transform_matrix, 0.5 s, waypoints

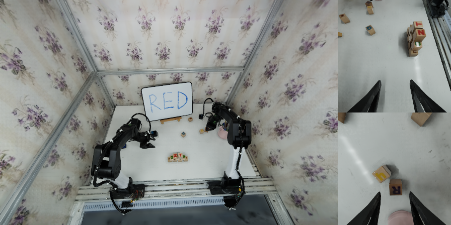R 426 -283 57, 9 23 -97, 90 -43 -2, 52. L 268 148 117, -1 -70 -71, -100 0 1, 52. Camera -141 53 910, 66 -2 -76, -4 -100 0
right matrix: 0.419 0.903 0.092 0.426 0.873 -0.429 0.231 -0.283 0.248 -0.016 -0.969 0.057; gripper: 0.052
left matrix: 0.011 -1.000 -0.008 0.268 -0.714 -0.002 -0.700 0.148 0.700 0.013 -0.714 0.117; gripper: 0.052

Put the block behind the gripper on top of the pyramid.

right matrix: 0.400 0.912 0.089 0.425 0.882 -0.410 0.233 -0.284 0.249 -0.015 -0.968 0.030
left matrix: 0.010 -1.000 -0.007 0.268 -0.713 -0.002 -0.701 0.147 0.701 0.012 -0.713 0.117
